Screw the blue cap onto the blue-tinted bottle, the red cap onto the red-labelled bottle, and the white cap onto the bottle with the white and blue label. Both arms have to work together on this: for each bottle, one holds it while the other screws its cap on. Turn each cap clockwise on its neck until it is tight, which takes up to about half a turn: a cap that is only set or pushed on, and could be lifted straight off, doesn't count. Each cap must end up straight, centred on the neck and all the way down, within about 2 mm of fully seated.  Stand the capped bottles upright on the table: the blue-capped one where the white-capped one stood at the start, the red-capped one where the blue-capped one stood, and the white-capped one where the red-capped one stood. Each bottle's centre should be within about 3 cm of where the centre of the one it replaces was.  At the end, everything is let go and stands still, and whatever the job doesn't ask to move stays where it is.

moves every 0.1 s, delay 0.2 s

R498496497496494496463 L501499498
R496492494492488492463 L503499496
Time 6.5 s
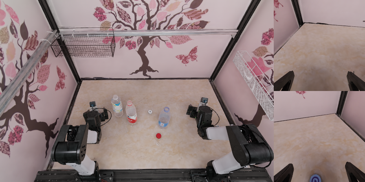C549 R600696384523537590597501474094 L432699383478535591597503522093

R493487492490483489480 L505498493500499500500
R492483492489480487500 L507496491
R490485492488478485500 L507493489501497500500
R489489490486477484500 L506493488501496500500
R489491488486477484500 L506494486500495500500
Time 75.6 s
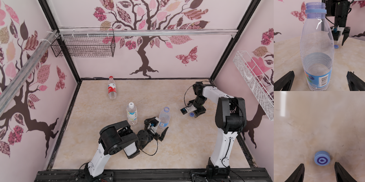C549 R596714382500600497466503594056 L537697357570506572572502430092

R500508503 L507505513
R500508503 L506508510
R500507503 L505510509498501503500
R500507503 L505509509498501503500
R500507502 L505508509498501503500
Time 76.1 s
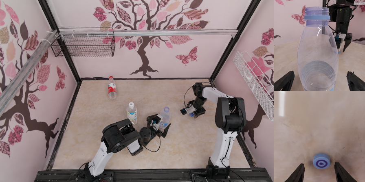C549 R596715382500600498466502594056 L541695361569502572572501431092

R500506502 L504509509498501503500
R500506502 L504509509498501503500
R500505502 L502510507498501503500
R500505502 L500510505498501504500
R500504502 L499509503498501503500
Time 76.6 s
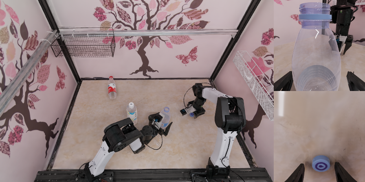C549 R596717382500600498466502594056 L544695364569501572572500431092

R500504502 L499508503498501503500
R500503502 L499508503498501503500
R500503502 L499507503498501503500
R500503501 L499506503498500503500
R500502501 L499504502
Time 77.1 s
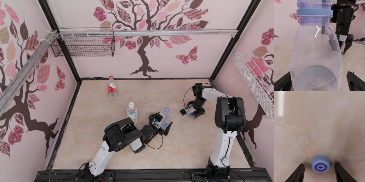C549 R596717382500600498466502594056 L544696364569503572572501430092

L500502500
hold
L500498500
L500497500
L500497500
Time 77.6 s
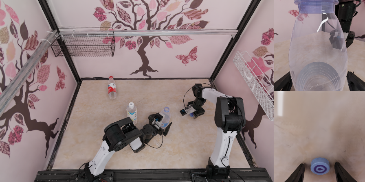C549 R596718383500600499466501594056 L544699365569506572572501430092

L500497500
L500497500
L500497500
L500498500
L500498500
R500499500500500500460 L500498500501500499460
R500499500500500500460 L500498500501500499460
R500499500500500500463 L500498500501500499460
R500499500500500500471 L500498500501500499460
R500500500500500500471 L500498500501500499460
R500499500500500500471 L500498500501500499460
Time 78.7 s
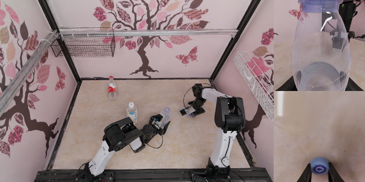C549 R596718383500600499466501594030 L544699365570506572572501430067

R499489500 L500492500
R499479499 L500487500
R494462497503498500490 L499477500
R489447495506497500490 L499468501501500501490
R479434489511493500490 L495459503504500504490
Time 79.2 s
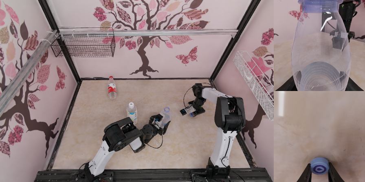C549 R596716382500600498466502594030 L544697365570505572572501430067

R470426486516489500490 L491459505505499508490
R466434484516488501490 L489469506506499511490
R468448480513488501490 L489478506506500513490
R473460480511490501490 L490487505506500514490
R481476486507493501490 L494495503504501512490
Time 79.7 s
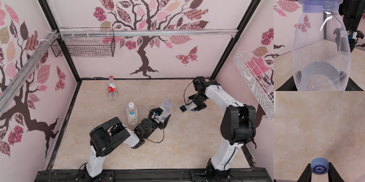C549 R588693380499599514457487589030 L542680367568500573573507432067

R480473487509493501490 L494491503505501511490
R478468487510492501490 L493487503506501511490
R473462484513490502490 L490481504507500511490
R479468488511493502490 L493482503506500508490
R481468488511493502490 L493482503506501508490
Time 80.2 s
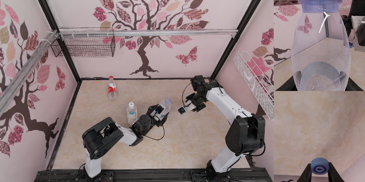C549 R579683374496597523448478583030 L538677369568504574572521433067

R479469488510493502490 L492484504506501509490
R474464486512491503490 L489480505507501510490
R480468489511493503490 L492482503506501508490
R481464490512494503490 L493480502507501508490
R479462490512493504490 L492481503507501509490
